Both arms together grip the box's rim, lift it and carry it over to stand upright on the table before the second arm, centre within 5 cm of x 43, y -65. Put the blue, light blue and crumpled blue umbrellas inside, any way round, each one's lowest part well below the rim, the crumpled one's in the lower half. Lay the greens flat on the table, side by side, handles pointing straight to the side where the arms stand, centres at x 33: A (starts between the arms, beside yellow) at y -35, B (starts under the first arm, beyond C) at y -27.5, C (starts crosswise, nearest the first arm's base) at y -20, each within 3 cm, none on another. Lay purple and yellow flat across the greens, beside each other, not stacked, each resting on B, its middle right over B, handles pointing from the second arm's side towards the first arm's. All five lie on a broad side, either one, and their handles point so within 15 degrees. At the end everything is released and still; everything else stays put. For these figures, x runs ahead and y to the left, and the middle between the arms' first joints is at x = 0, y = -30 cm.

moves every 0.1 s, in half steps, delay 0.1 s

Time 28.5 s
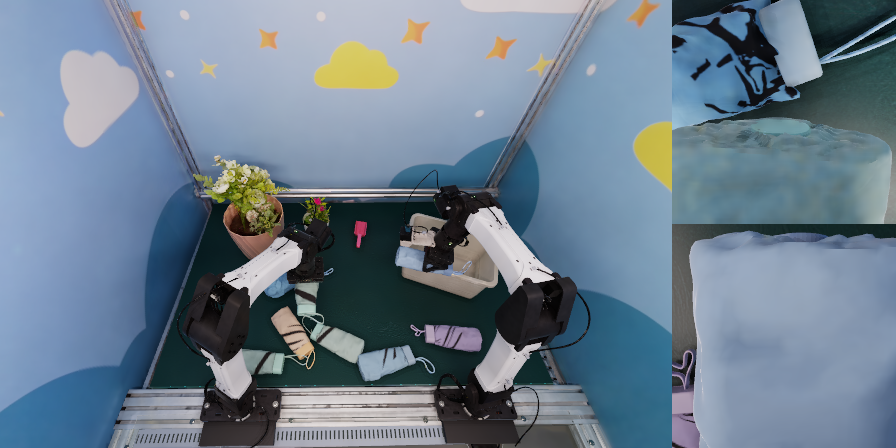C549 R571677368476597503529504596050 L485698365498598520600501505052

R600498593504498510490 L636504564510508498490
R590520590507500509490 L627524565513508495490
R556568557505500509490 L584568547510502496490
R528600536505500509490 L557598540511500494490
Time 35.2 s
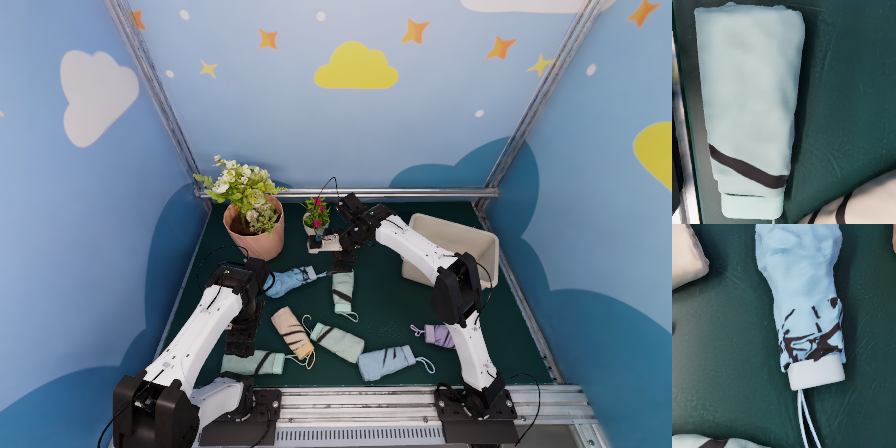C549 R489688372439579497477486596087 L443693316488599491500509600092

R470518524502502510500 L497502472488498502500
R482514527503504508500 L495502476489498500500
R485516524502504505500 L496500483493498501500
R488520523 L498498490
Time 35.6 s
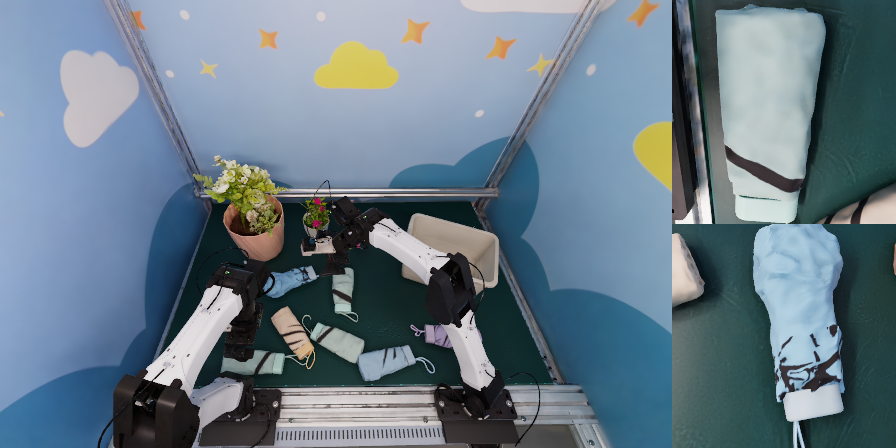C549 R487688372437578498477484596087 L442694313488598486499514599092

R489522521 L500498496
R491520520
R496514516
R498504510
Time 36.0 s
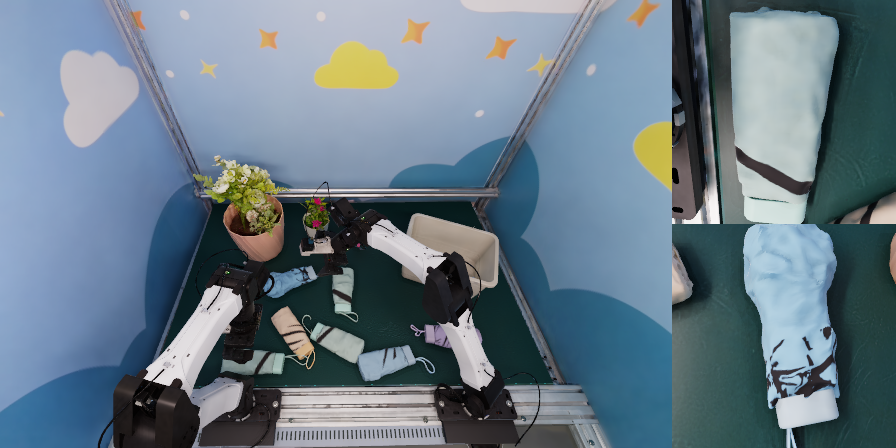C549 R485691374436577498478484596087 L442694312488598485498515599092

R500496504
R502496501
R501498498
hold
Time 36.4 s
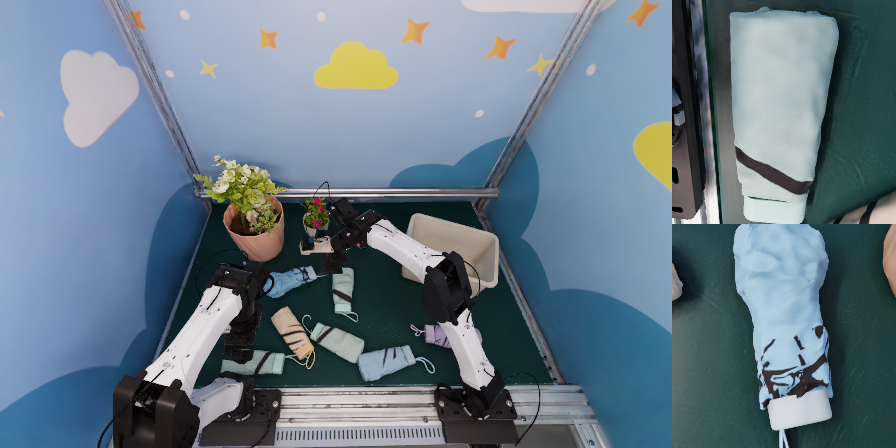C549 R485691375436576499479483596087 L442693312488598485498514599092

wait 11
R489506506501504503500 L505518509505500498496
R476514511505508504500 L510534513510502498500
R453542513504512506500 L511566511510504496500
R439568511505514504500 L511586509510504496500
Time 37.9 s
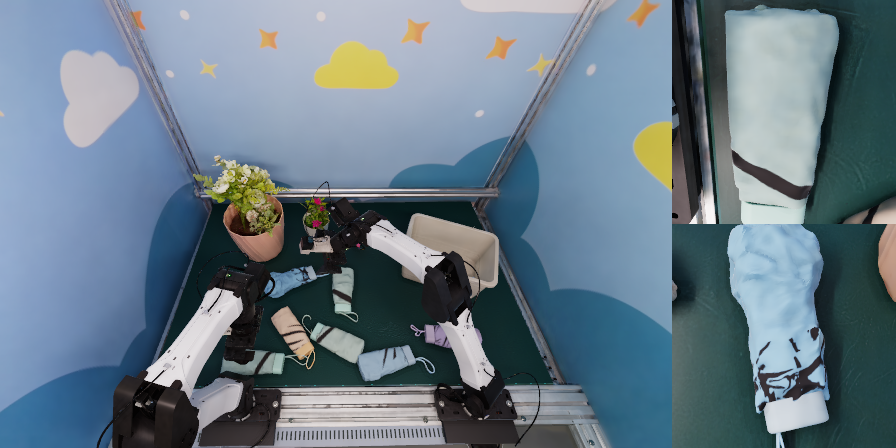C549 R484692376434575501482483597087 L443698311488598487499513599089

R425592507504514502500 L504598506508504497500
R420614503502514496500 L501598507510504498500
R424622505500512496500 L499584508508502497500
R431618510501510494500 L497572507508502497500
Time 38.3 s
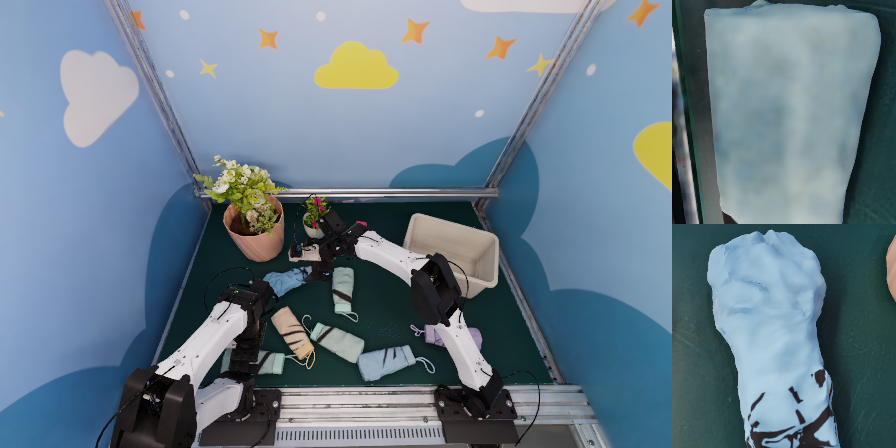C549 R473705374434575502485484598087 L442713308487598485500515599089

R439594515503508497500 L497550507505502498500
R441566521507506499500 L497536501501502498500
R453538519508506501500 L498520504
R462524517508504501500 L498512504
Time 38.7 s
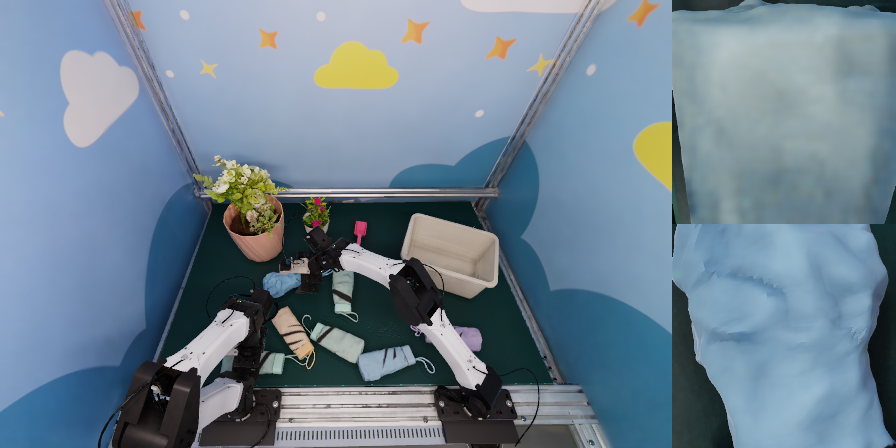C549 R465718374435576501486486598087 L441719307488598486500514599089

R476520511506504501500 L500508504
R485518511506504501500 L499506502
R489518511505504498500 L500506500
R490518509505504498500 L500506500
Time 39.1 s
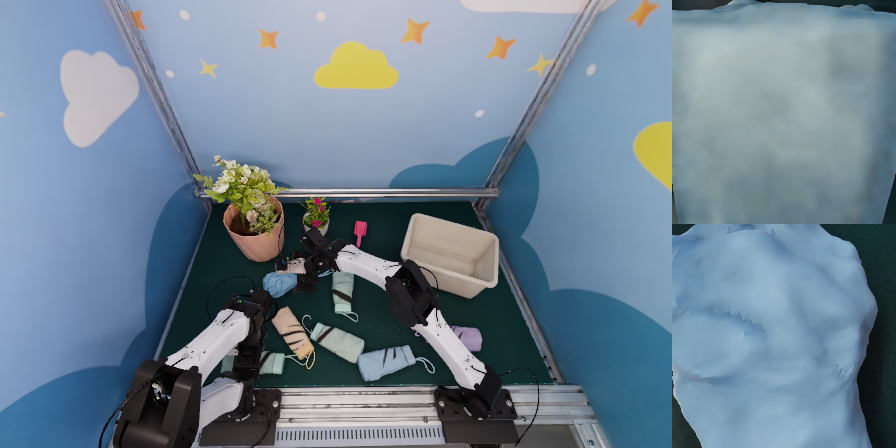C549 R463718375434575502486485598087 L441720307488598487500513599089

R491520507505504498500 L500506500
R491520507
R491518505
R494512504
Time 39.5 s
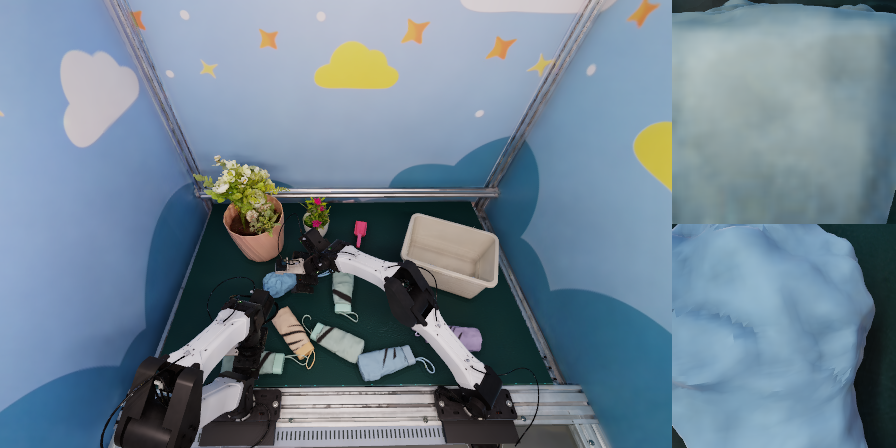C549 R463720375435576504487484598087 L441720308488598486501514599089

R496502505
R498494506
R498496504
hold
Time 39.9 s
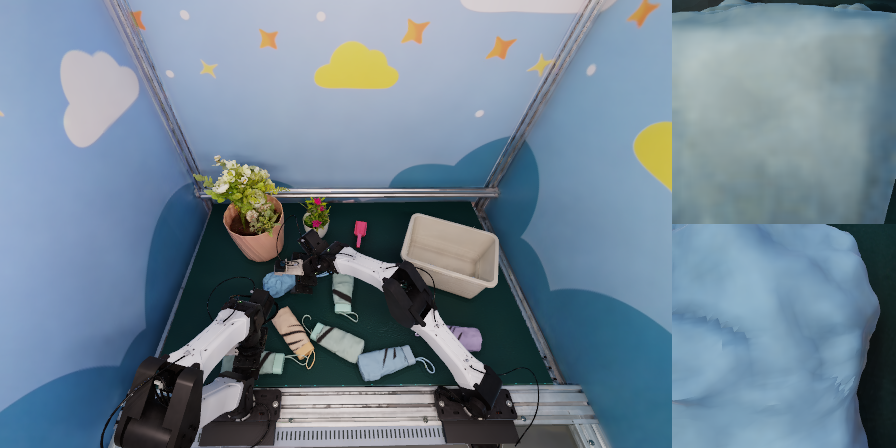C549 R462721376435576505488483598087 L441720308488598486501514599089

hold
hold
hold
hold
R501502498498498499460 L498500499500500500460
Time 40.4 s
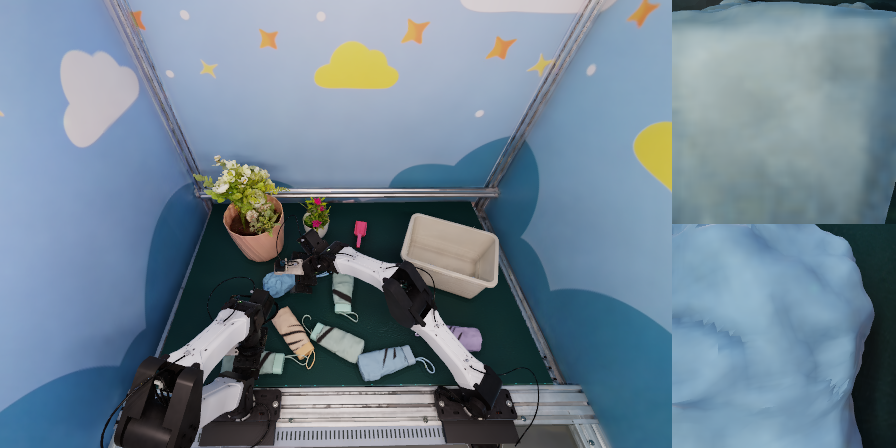C549 R462720376435576505488483598087 L441720308488598486501514599089

R501500498498498499460 L498500499500500500460
R501500498498500499460 L500500500500500500460
R502500496498498499460 L501498498499502502460
R503500497498500499460 L501498498499502502460
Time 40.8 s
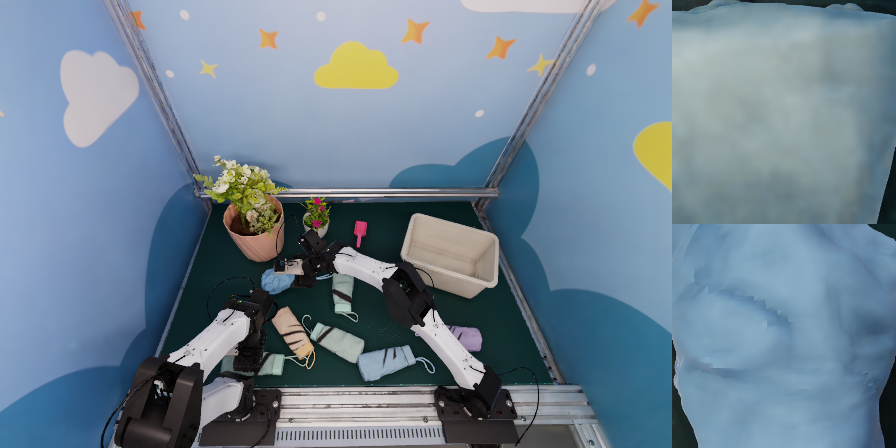C549 R462721376435576505488483598051 L441721308488598486501514599051

R503500497498500499460 L500498500499500502460
R502500496498498499460 L498498499499500502460
R503468493500500500490
R506438492
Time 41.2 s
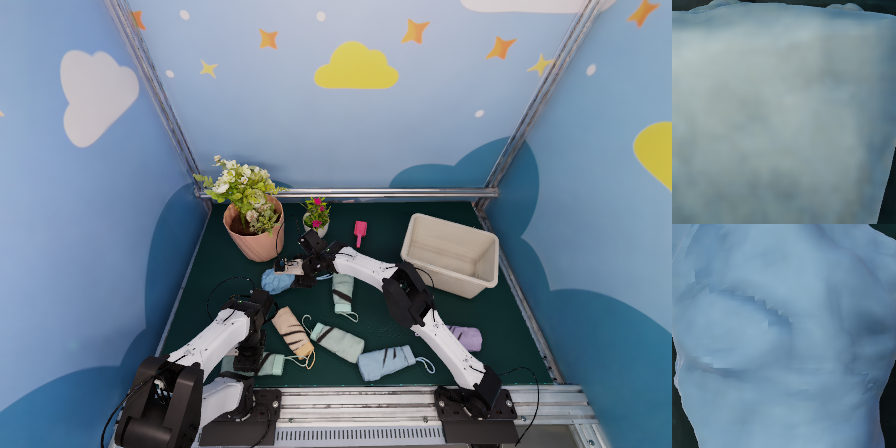C549 R462721376435576505488483598051 L441721308488598486501514599051

R507384494503502508490
R507332499508506512490
R508284501514512519490
R503242508521516526490
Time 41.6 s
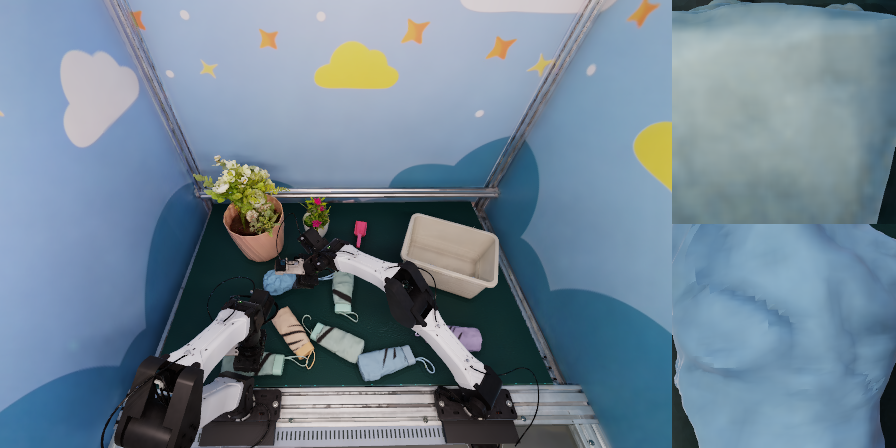C549 R465715374439579503489488599051 L441721308488598486501514599051

R511226515525520528490
R523230518524520525490
R564280519519520517490 L497474492495504502490
R601330517514520508490 L496450483490508502490
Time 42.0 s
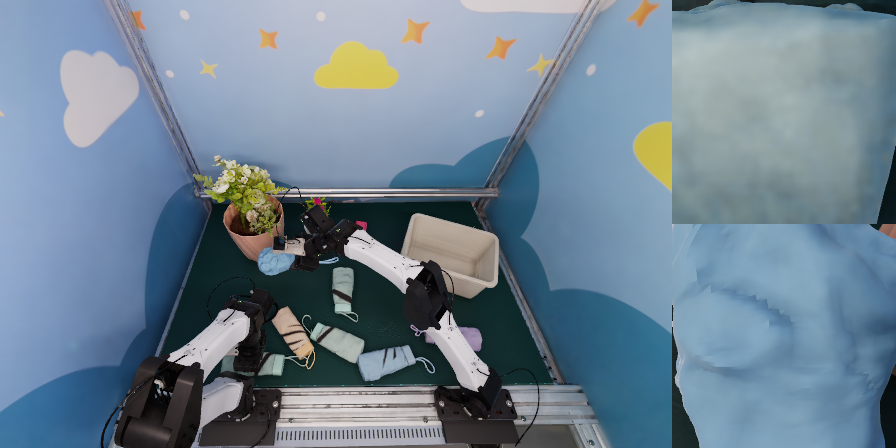C549 R466682375432572514497478598051 L441720307488598485501515599051

R650390520503522497490 L513418516496530500490
R674426531501522492490 L531400550503552499490
R681446529502520490490 L561416596507582499490
R678454521502518490490 L582440624508602497490
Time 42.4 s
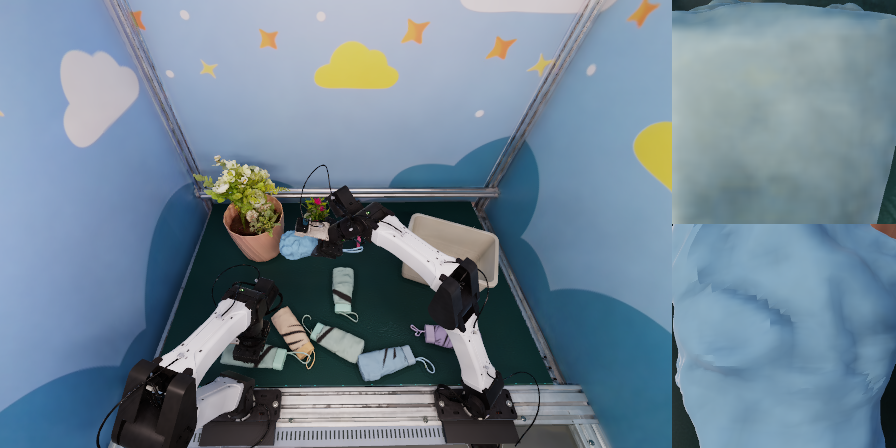C549 R492674379439577518508483598051 L446706315486599490522513597051

R670452514505514493490 L594472636505614498490
R667448510506512496490 L601486645506618496490
R667448510509510499490 L608492655509622493490
R663450511508510501490 L610492660510622491490
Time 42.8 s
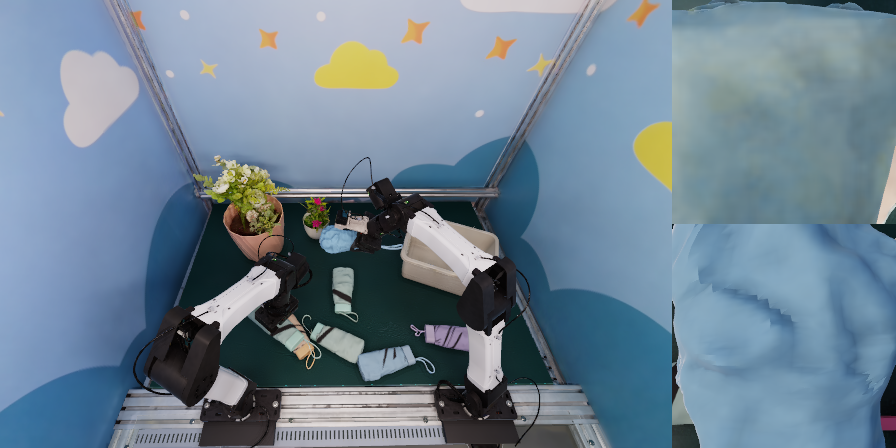C549 R521674383448583522519486597050 L462703335483598496570515570051

R660454507510508502490 L613498663515620491490
R657458504511506505490 L614504666515618489490
R657462499511506505490 L602536648518598488490
R656462497511506505490 L590564632518580488490
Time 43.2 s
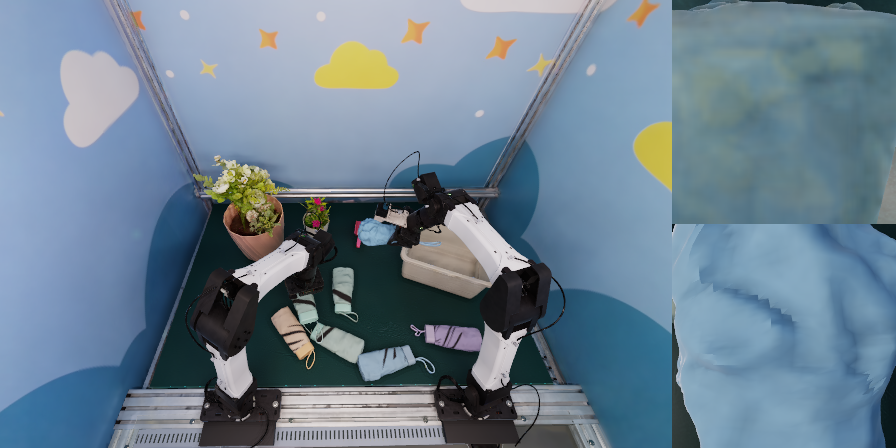C549 R550673387453584526530487595050 L478705358488599506597510524051

R654460501512506503490 L559580586515550491490
R652462502512504503490 L540578558512530492490
R648466511514506502490 L527552538510516491490
R644468524520508500490 L517536522508508492490
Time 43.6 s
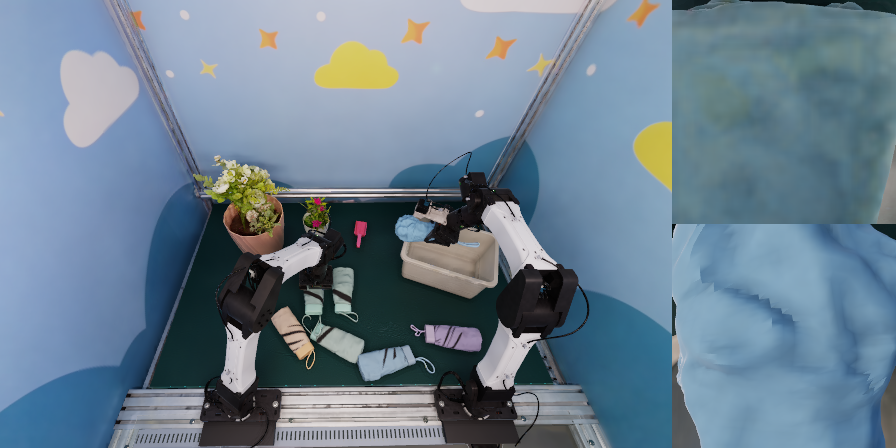C549 R579672389458585532540486591050 L483718365489599507599510506051

R615512541522508500490 L514520517508506492490
R590558549520508500490 L513514516508504492490
R548606546517504501490 L514508517508504492490
R522634546516500503490 L514508517508504492490
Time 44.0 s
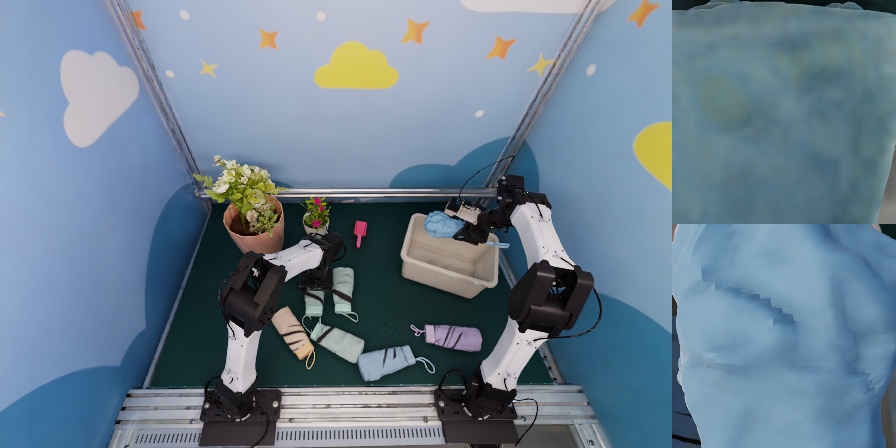C549 R598681394463584539548481586050 L483720365489599507599510505051

R505644539516496503490 L514506517508504492490
R502638536516496503490 L514506517508504492490
R497606527516496503490 L513506514507504494490
R496578520514496502490 L511504511504504495490
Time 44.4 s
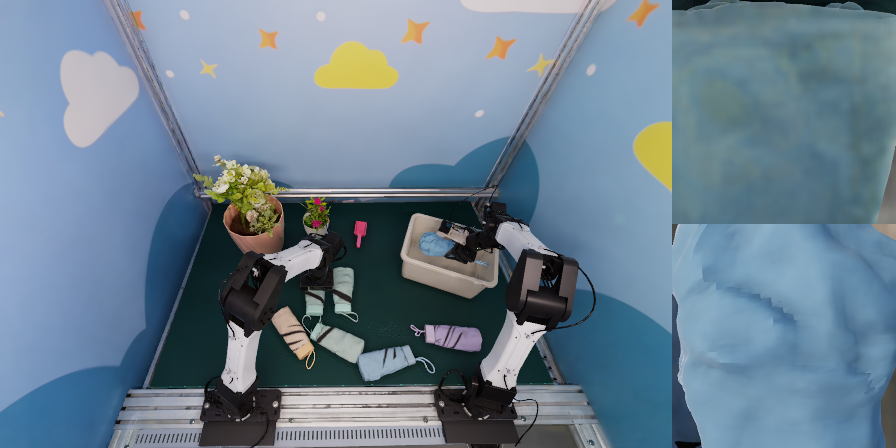C549 R598709394462585535548486587050 L484720366491599510600509504051

R496540516514496504490 L508504508
R495518511512496503490 L505502504
R494502508509496504490 L502502501
R493496506509496504490
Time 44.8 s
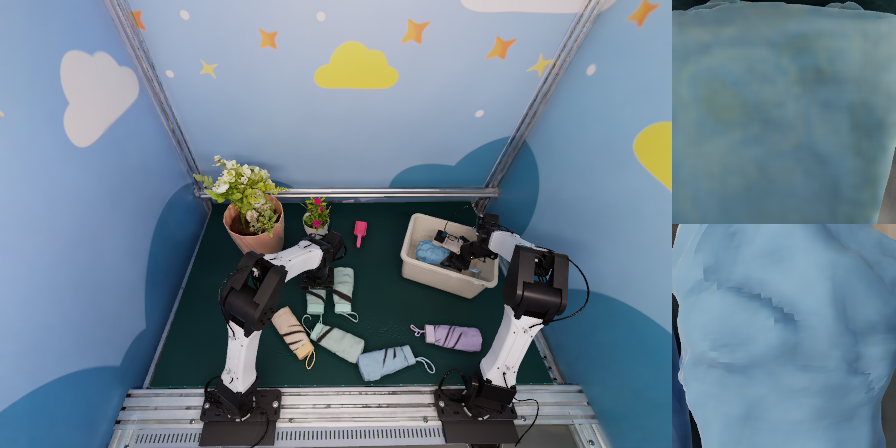C549 R598715395462585537547484587050 L485720367492599511600508503051

R492494503507496503490
R493494501507496505490
R491494501507496505490
R491494501505496504490
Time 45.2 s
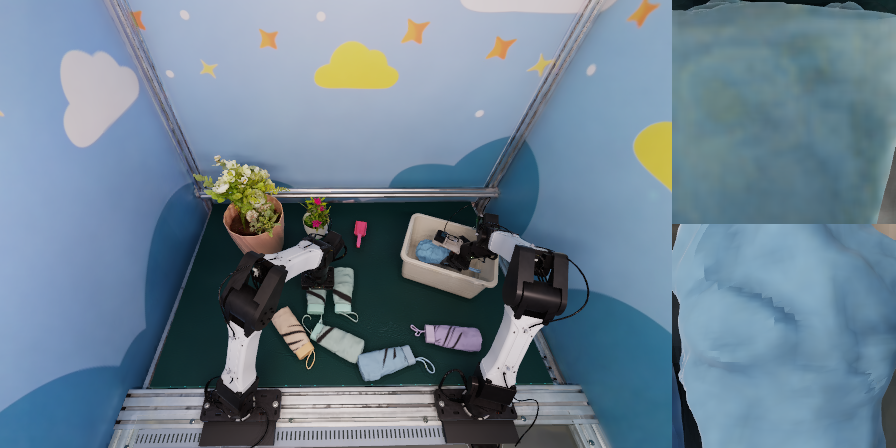C549 R598716395462585537547483587050 L485720367492599511600508503051

R493494501505496504490
R495490502505498504490
R497492501
R500492500
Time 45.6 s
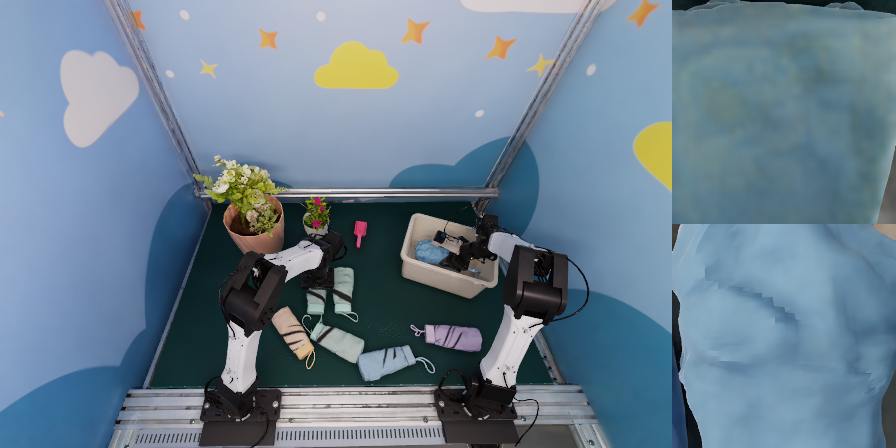C549 R597716395460583538546483587050 L485720367492599511600508503051

R502492501
R504492502
R504492502
R504492502
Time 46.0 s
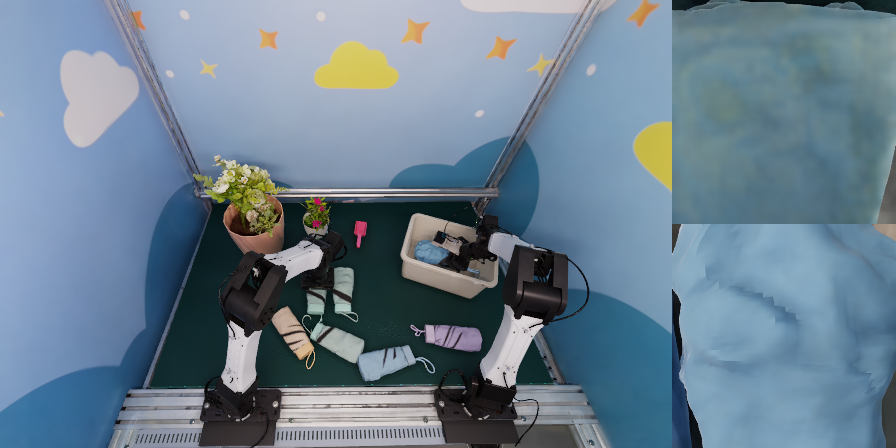C549 R597716395459583538546483587050 L485720367492599511600507503051

R502492501
R499492502
R499492502
R499492502
R499494502
R500494500
hold
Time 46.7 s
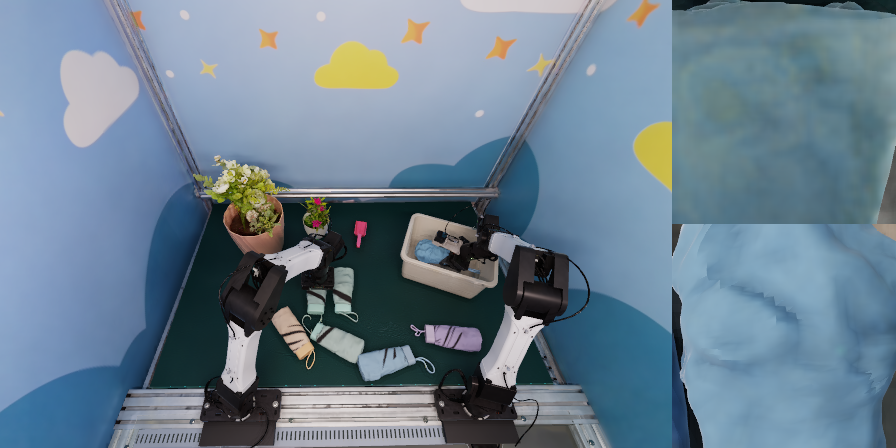C549 R597715395459583539546482587050 L485720367492599511600507503051

hold
hold
hold
hold
R500502500498500499517 L500500500500500500524
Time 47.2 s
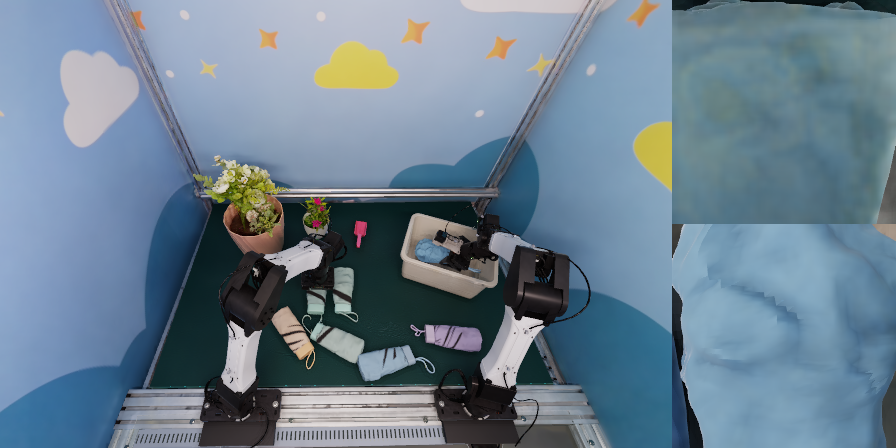C549 R597715395459583539546482587050 L485720367492599511600507503051

R500502500498500499517 L500500500500500500524
R500502500498500499515 L500500500500500500521
hold
R503506499
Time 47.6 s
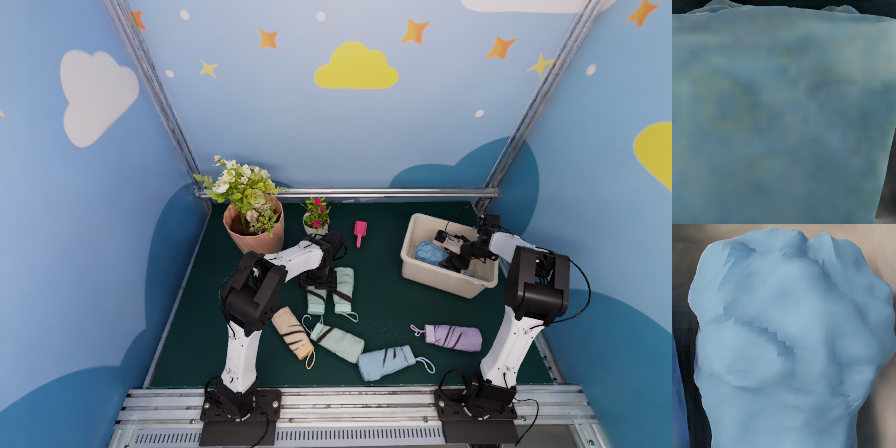C549 R597714395459583539546482587065 L485720367493599511600507503073

R503506499
R503506499
R497480486491500501500 L494476489496500505500
R493454471486500503500 L489452480491502507500
R492406462486500503500 L495414476494516504500
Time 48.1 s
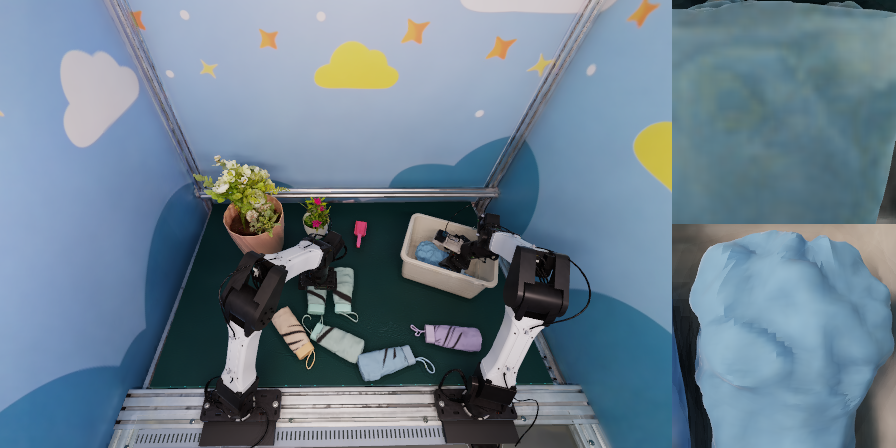C549 R597712395459583538546484587065 L484720366491599508600508503073

R490368457487500501500 L506380481500530500500
R490344446489496500500 L520376469507564494500
R491342435488494497500 L529382458511592489500
R492378397482488492500 L531412437509614489517
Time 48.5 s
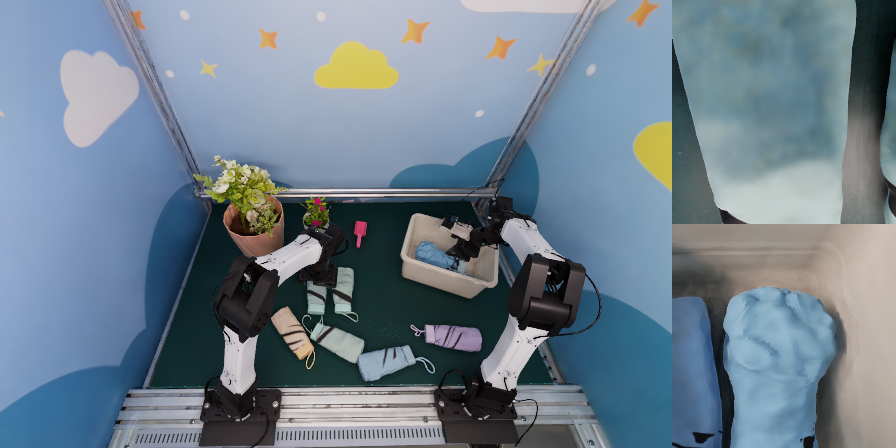C549 R596686392459583539546481587065 L487705363495599512598507481073

R492412366477482488500 L527440422507626490517
R496460331470478483525 L523462414503630493510
R500488315470476479525 L526466418505632489500
R507516305469476476513 L530464419504632486500
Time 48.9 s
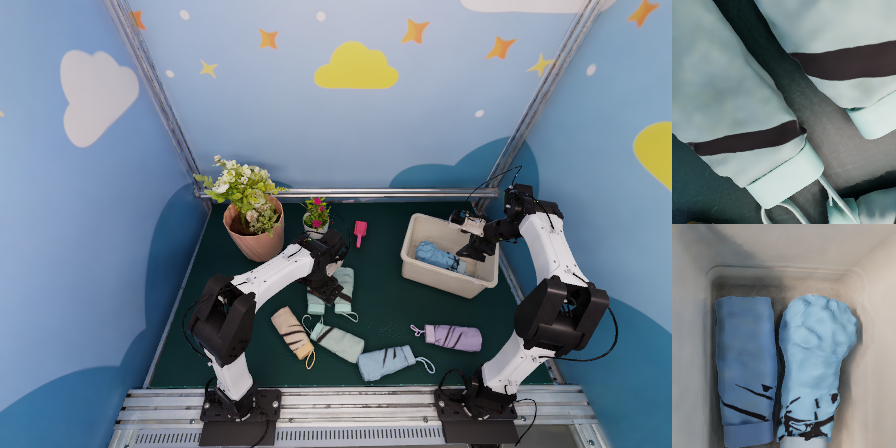C549 R594671373461586532536482592089 L489700350505599510570504429091

R510530304467476475500 L531464417503634484500
R512550318472478475500 L532468416503632484500
R513566332474478474500 L527474411501632483500
R512600355473480476500 L523480410498628484500
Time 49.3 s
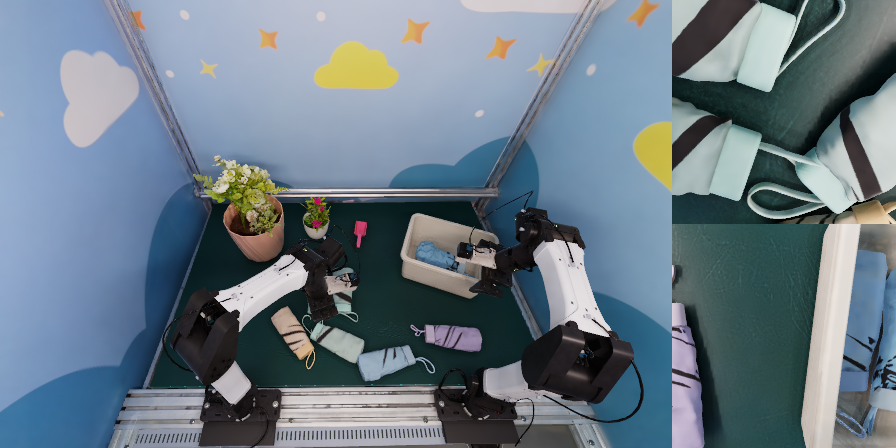C549 R594675345468593521525487596089 L493697339516599504515501401091

R511622377475482476500 L521484411496622485500
R508614410477488483500 L518484427497594488500
R508592436481492488500 L515484444496568490500
R511550470489496491500 L509482463497542492500
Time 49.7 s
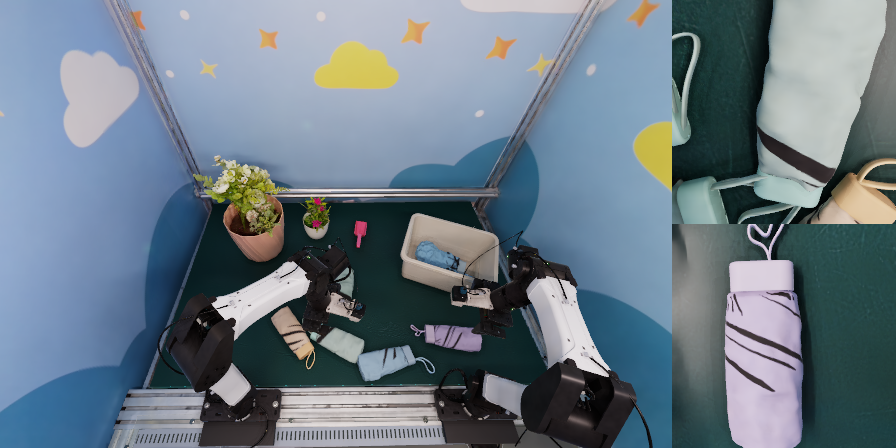C549 R593690328473596508517496598089 L496697329518598492467499406091

R512530483492496492500 L504484476497524492500
R511518489494498493500 L503484482499514493500
R509516489492498494500 L504484486499508493500
R508516486491500496500 L504484486499506493500
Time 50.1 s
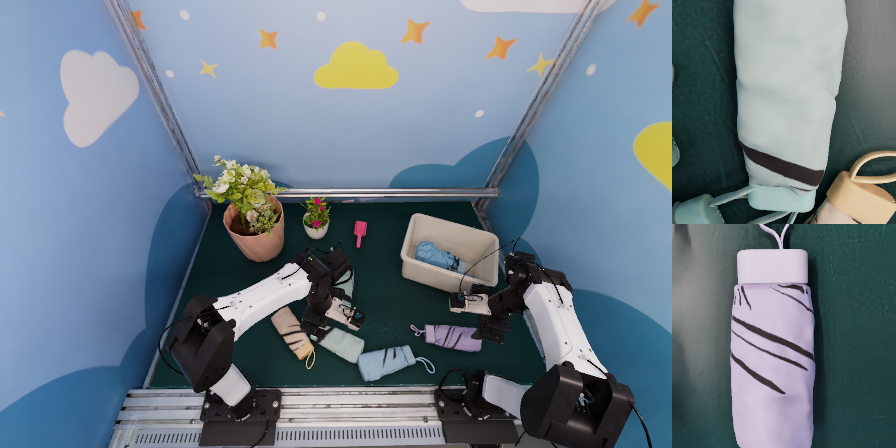C549 R593692328475596509516495599089 L496697327518598491459499409091

R507516483491500496500 L504484486499504493500
R504516484490500498500 L503484488498504495500
R503512488492500499500 L501488492
R502506494 L502494496
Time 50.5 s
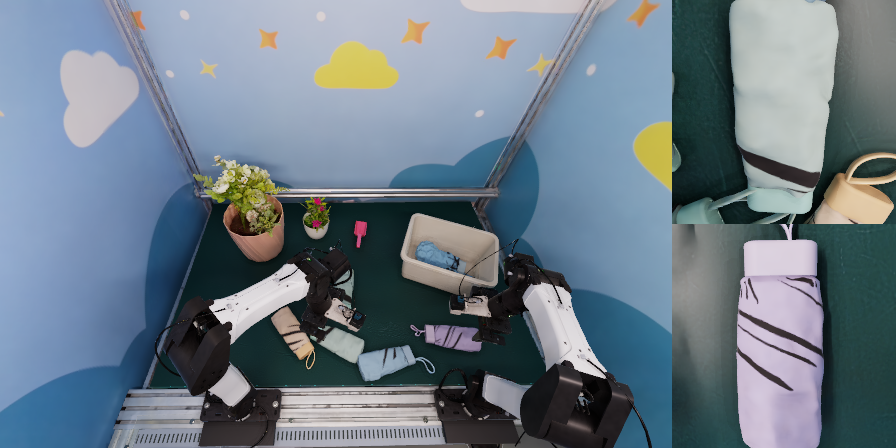C549 R594694326476597507516497599089 L497695326520597489457499410091

R502504496
R499502497 L503496503
L503496503
L503496503
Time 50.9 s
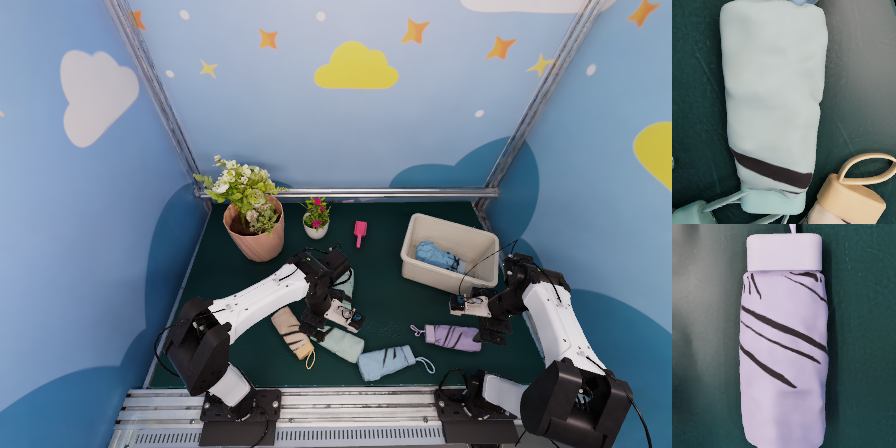C549 R594694326477597505516498599089 L496695325520597488457498410091

L503498503
L503498503
L503498503
hold
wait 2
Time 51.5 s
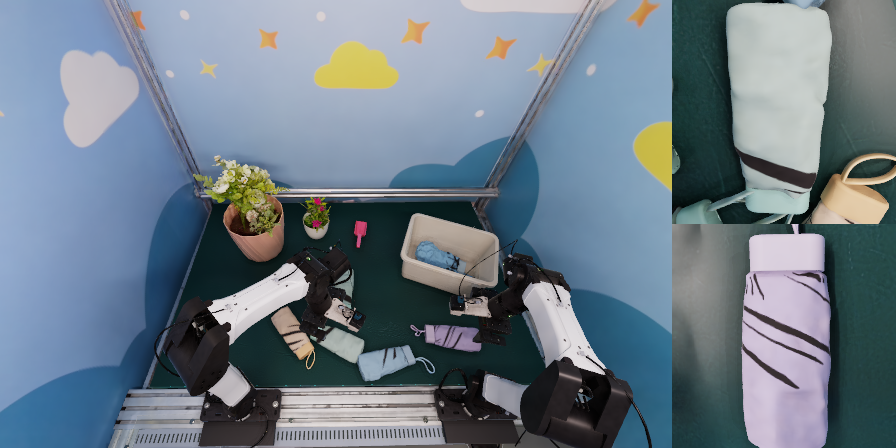C549 R594694326476597505516499599089 L497694326520597489457499410091

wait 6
L510518507503500497500
L521532511505500493500
L529564508506502492500
L532594503504502495500
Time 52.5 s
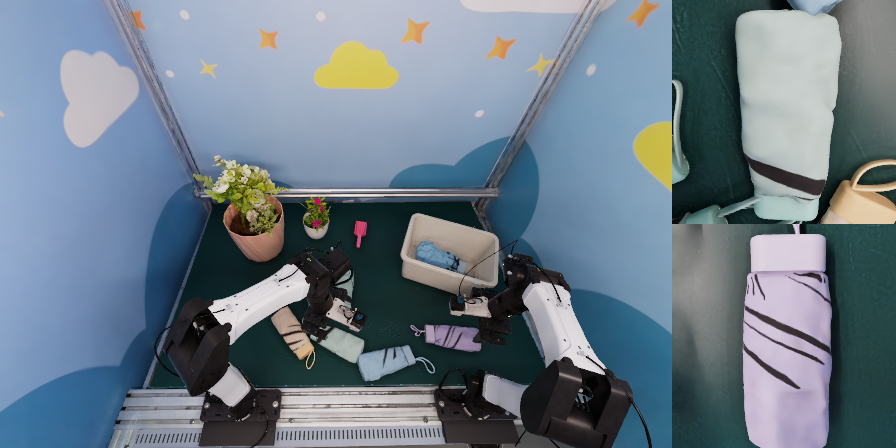C549 R594694326476597505516499599089 L499697326523597491456502410091

L529610497
L531610498502500496500
L524594499502498496500
L520580498501498498500
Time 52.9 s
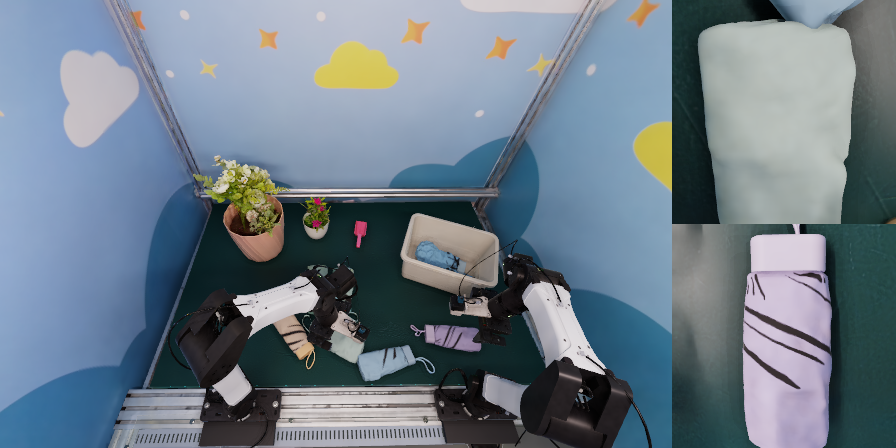C549 R594694326476597505516499599089 L502713324521597489453500412091

L512560497500498500500
L503546493499498502500
L498530495
L495520496
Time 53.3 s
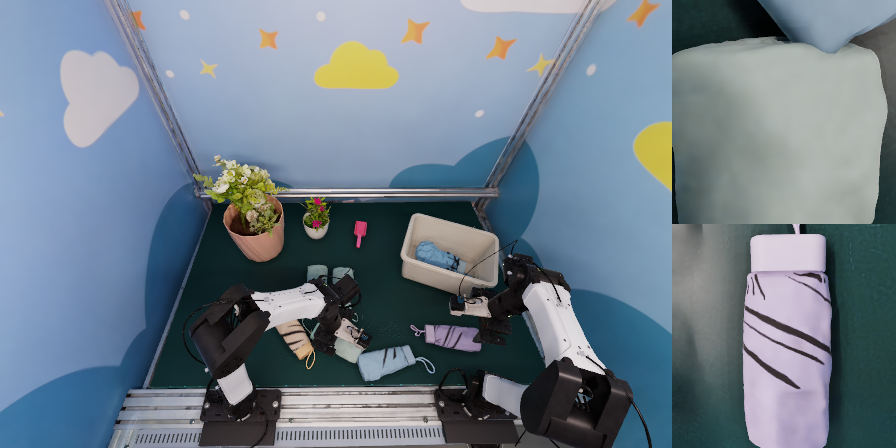C549 R594694326476597505516499599089 L504719323521597489453500412091

L494518498
L493516497
L491516496
L491516496
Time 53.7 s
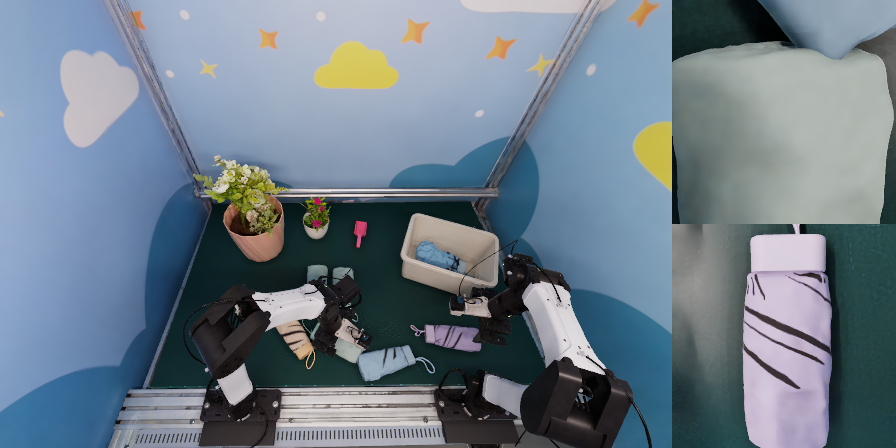C549 R594694326476597505516499599089 L504719323522597489453501412091

L491516496
L494510498
L497504501
hold
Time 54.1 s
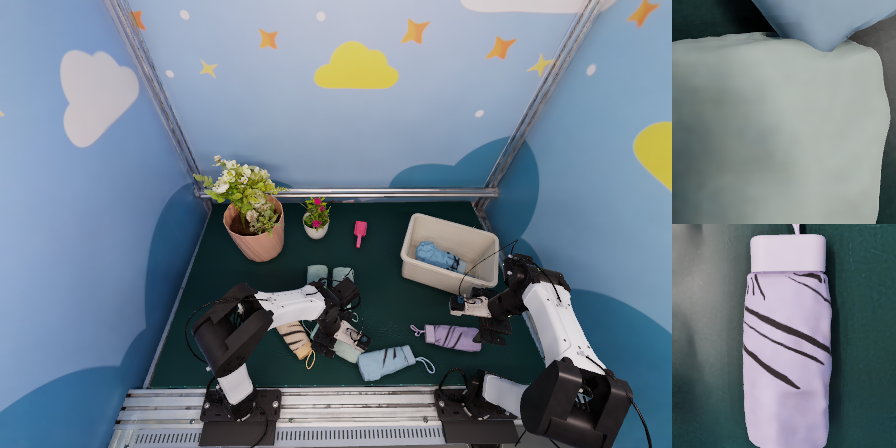C549 R594694326476597505516499599089 L503721322520597488454499411091

hold
L499500502500500500460
L499500502500500500460
L499500502500500500460
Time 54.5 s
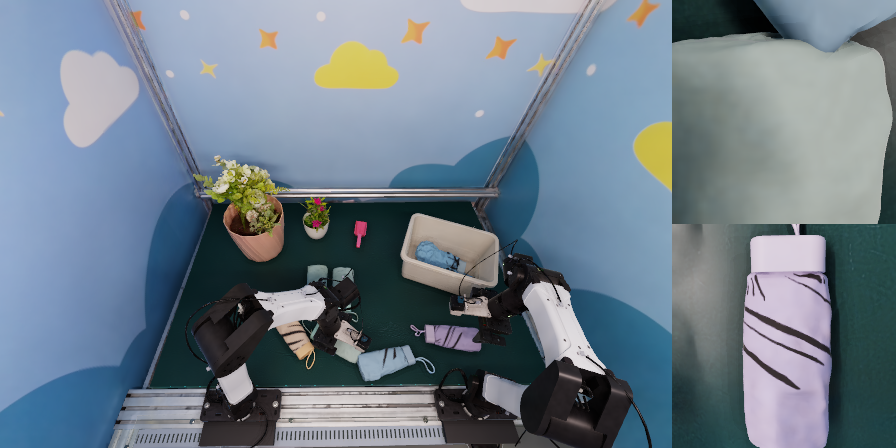C549 R594694326476597505516499599089 L503721322520597488454499411054

L500500500500500500460
L500500500500502500460
L500500500500502500460
L500500500500500500460
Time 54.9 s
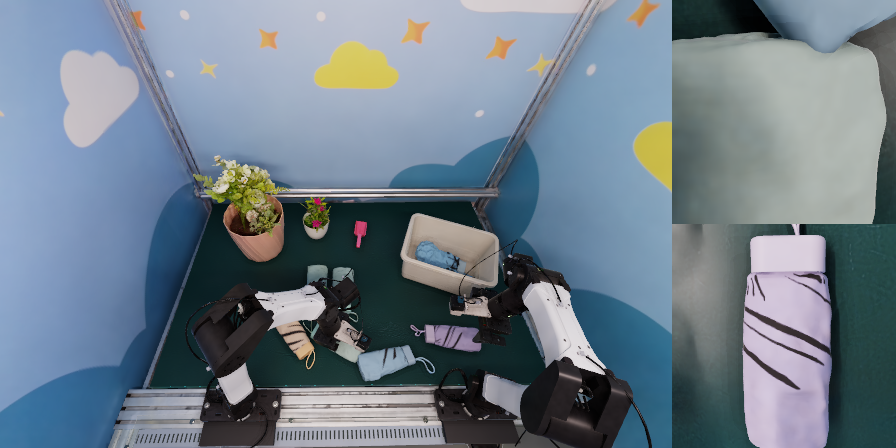C549 R594694326476597505516499599089 L503721322520597488454499411049

R502516510505500498500 L491488496498500504490
R505532519510502496500 L482478492495502507490
R501564524510504496500 L480448496495496507490
R496588524510506496500 L480420502495490507490
R488600523510506498500 L501402529499462502490
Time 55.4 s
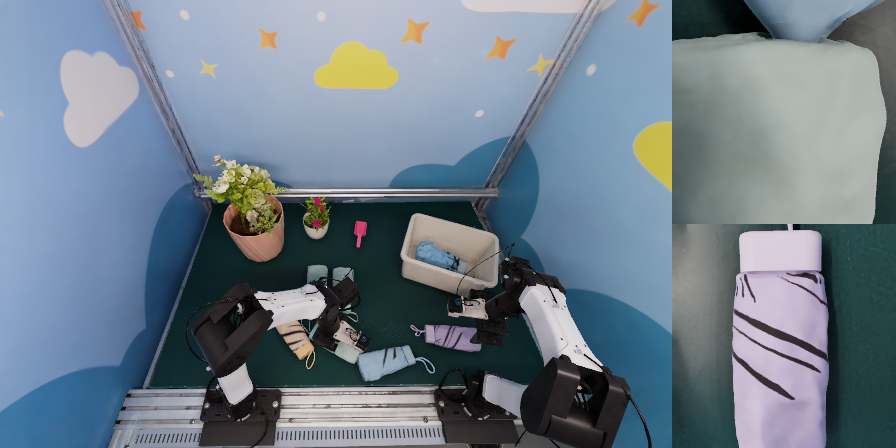C549 R594702326477597506517498599089 L501719321516598485455494411049

R485602524510506498500 L524392551505434498490
R487588521507504499500 L542408575507402494490
R486574518507502499500 L548428586506378496490
R490550513505502498500 L548450592503364497490
